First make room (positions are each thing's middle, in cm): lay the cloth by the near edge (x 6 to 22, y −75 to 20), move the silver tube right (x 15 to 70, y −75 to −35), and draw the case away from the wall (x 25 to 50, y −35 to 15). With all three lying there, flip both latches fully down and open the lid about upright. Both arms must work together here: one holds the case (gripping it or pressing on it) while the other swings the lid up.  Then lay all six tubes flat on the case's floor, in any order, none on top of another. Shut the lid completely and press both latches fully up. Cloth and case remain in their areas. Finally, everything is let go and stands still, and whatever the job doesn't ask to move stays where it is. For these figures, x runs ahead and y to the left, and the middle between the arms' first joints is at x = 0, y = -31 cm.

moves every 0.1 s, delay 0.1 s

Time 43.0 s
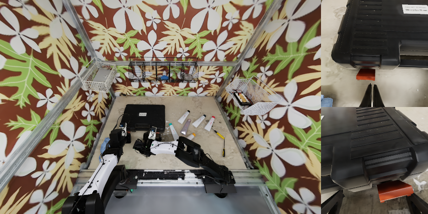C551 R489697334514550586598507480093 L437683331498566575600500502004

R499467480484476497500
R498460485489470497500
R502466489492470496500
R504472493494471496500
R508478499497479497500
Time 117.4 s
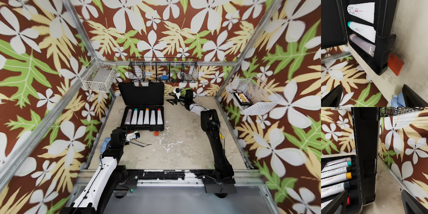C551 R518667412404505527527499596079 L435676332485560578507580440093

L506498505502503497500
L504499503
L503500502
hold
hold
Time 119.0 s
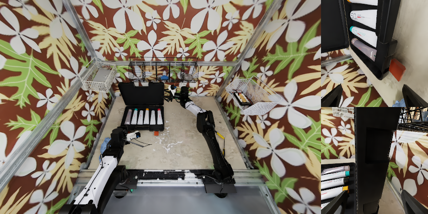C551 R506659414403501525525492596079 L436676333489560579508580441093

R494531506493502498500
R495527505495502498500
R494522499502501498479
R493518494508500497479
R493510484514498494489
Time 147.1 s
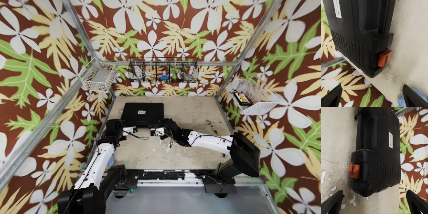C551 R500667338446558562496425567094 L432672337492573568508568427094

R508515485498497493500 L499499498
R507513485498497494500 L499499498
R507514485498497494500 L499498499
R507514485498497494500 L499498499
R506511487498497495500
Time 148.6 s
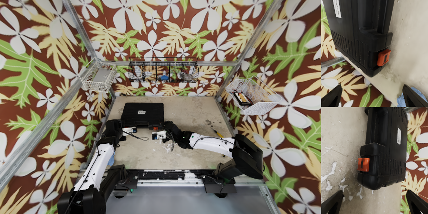C551 R503671334449562560490427567094 L432672336492573568508568427094

hold
hold
hold
hold
hold
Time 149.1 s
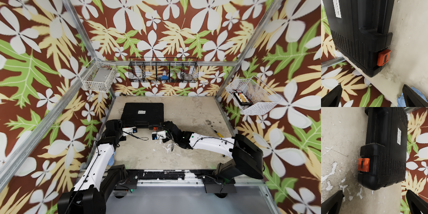C551 R503671334449562560490427567094 L432672336492573568508568427094

hold
hold
hold
hold
hold
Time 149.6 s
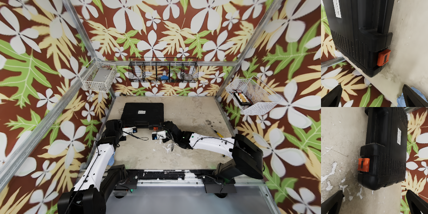C551 R503671334449562560490427567094 L432672336492573568508568427094

done
